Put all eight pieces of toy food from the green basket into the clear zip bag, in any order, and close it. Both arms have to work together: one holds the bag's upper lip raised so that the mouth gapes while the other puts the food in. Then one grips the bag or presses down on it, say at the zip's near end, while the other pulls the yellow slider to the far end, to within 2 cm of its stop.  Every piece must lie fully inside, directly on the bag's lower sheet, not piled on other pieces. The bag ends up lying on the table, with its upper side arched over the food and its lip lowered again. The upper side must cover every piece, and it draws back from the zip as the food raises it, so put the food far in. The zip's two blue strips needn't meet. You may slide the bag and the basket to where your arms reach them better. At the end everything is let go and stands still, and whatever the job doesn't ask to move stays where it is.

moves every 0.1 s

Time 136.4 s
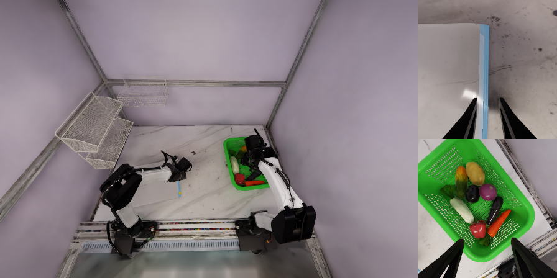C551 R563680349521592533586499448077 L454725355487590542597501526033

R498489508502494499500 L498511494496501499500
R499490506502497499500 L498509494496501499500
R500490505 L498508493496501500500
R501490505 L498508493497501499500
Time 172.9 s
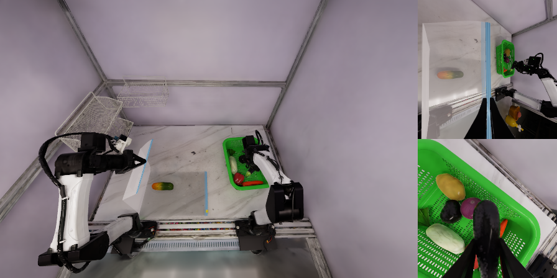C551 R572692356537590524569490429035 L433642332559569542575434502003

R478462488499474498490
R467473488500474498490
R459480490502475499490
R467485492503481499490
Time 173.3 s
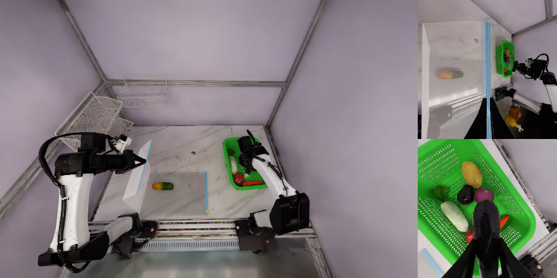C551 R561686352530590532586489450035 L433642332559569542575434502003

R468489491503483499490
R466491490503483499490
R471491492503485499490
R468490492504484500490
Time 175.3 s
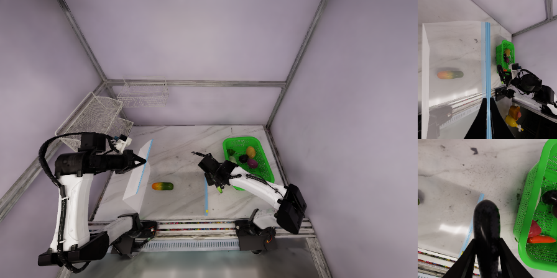C551 R508690337491591540592492538035 L433642332559569542575434502003

R457489502505485506490
R453490500505483506490
R451490500505482507490
R455489500505484507490
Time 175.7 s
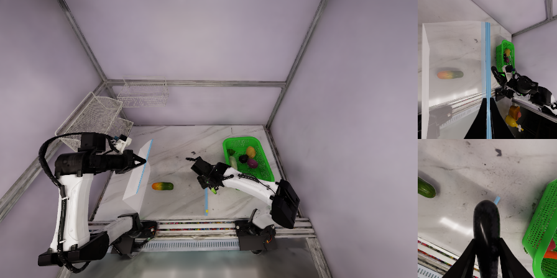C551 R497693335483592537584493554035 L433642332559569542575434502003

R452490499505482507490
R449490499505481508490
R453489500505483508490
R451490499504482508490
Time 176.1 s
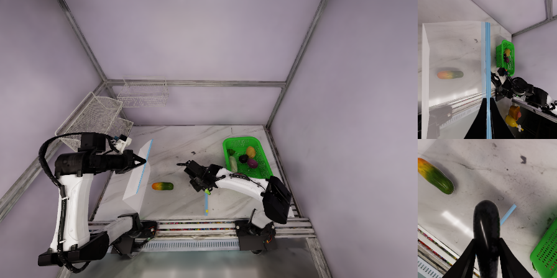C551 R487696332476592532573495569035 L433642332559569542575434502003

R448490498504481508490
R452488499504483508490
R450489496504482508490
R448490495504481508490
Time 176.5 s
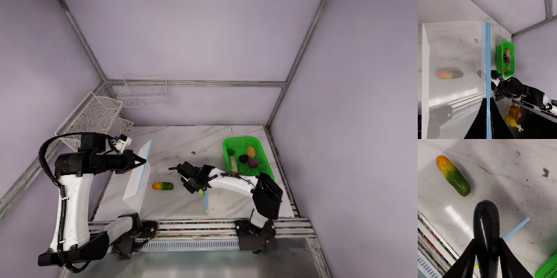C551 R476698330469591526559497580035 L433642332559569542575434502003

R452489497504483508490
R450490495504482508490
R449491494503480508490
R452489496503483508490
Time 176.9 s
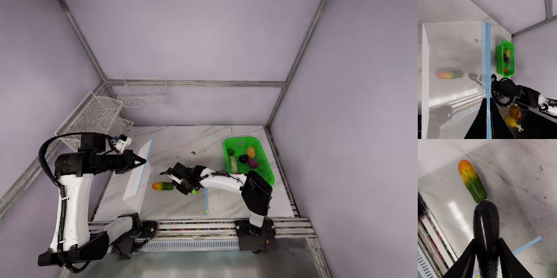C551 R465701328463591519544499590035 L433642332559569542575434502003

R449490494503481508490
R448491492503480508490
R453490493503482508490
R451491491503481507490
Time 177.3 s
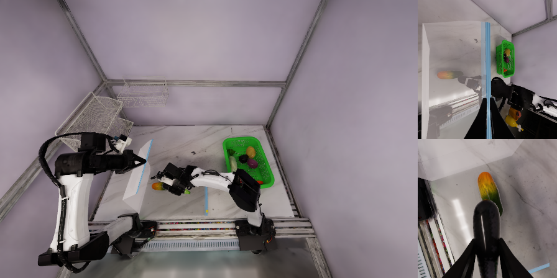C551 R453703326458590511527500596035 L433642332559569542575434502003

R450492490502480507490
R454491492502482507490
R458499490501483505490
R460506489501483504490
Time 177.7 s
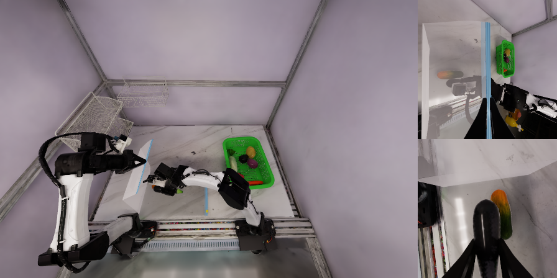C551 R441706325454589504511501599035 L433642332559569542575434502003

R458508489501484504490
R466513490501488504490
R476513491501493504490
R481509495501496504490
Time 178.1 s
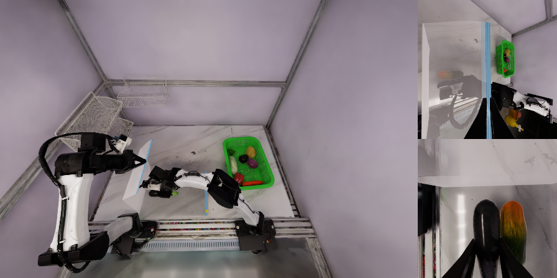C551 R435713322455589498500502600035 L433642332559569542575434502003

R480505498501498505490
R482502498501499505490
R484500498502499505490
R484497498502499506490
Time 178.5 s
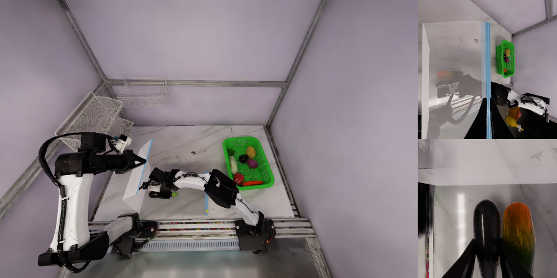C551 R433717322455589498499502600035 L433642332559569542575434502003

R485498498502499506490
R488502497501499505490
R490505497501499504490
R490507497501499503490
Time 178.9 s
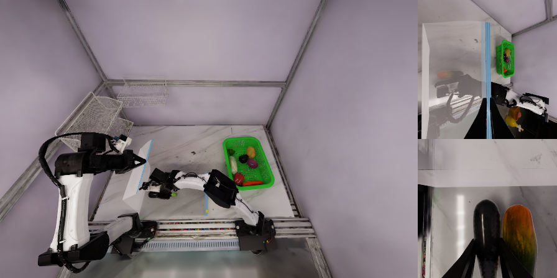C551 R433719322453588498499501600035 L433642332559569542575434502003

R489503497501499503490
R489500497501499503514
R490500497501500503511
R490499497501500503508
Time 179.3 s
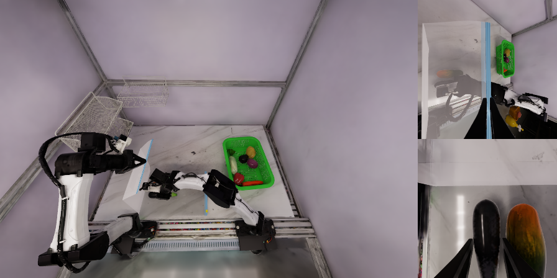C551 R432720323453588498499501600047 L433642332559569542575434502003

R491498497501500503500
R492497497
R494497499
R496497501
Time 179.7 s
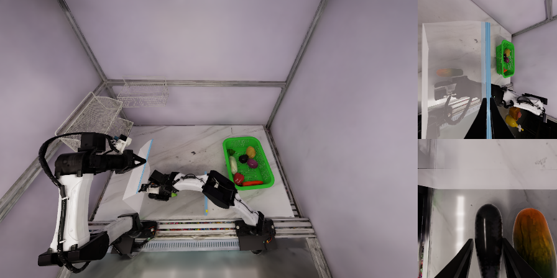C551 R431720321452587498497501600046 L433642332559569542575434502003

R498497502
R498497502
R498497502
R499497502
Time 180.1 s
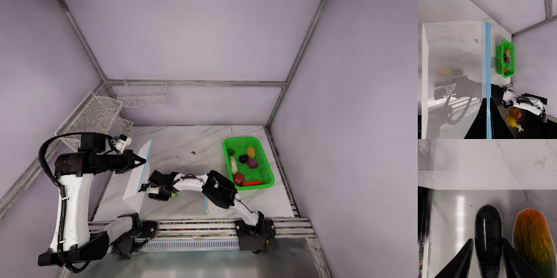C551 R430720321451587498498501600046 L433642332559569542575434502003

R499497502
R499497502
R499497502
R500499502
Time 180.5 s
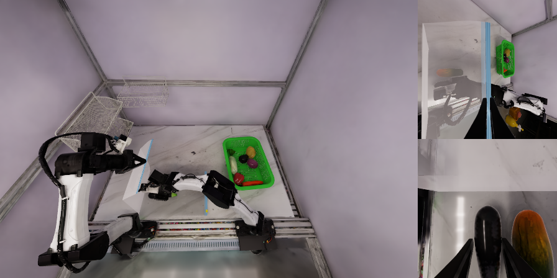C551 R430719321451587499498501600046 L433642332559569542575434502003

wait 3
R511484501
R520468501
R535454503499505498500
R546441505499510497500
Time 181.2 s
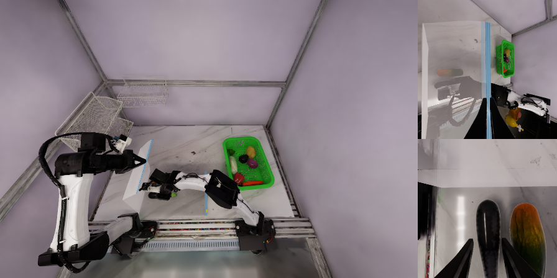C551 R434715322452588499500501600046 L433642332559569542575434502003

R553435510498516495500
R557439511497520493500
R559457510496521491506
R559472509495520489506
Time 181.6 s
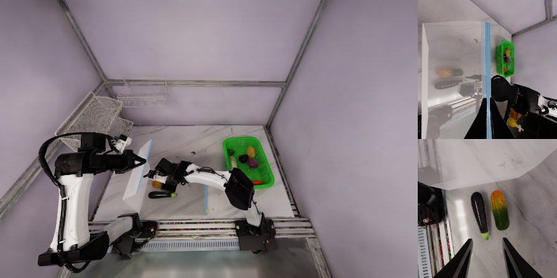C551 R447695327454589507518501598050 L433642332559569542575434502003

R556481507494518489500
R556489508494517490500
R557492510494517491500
R556493510494517492500
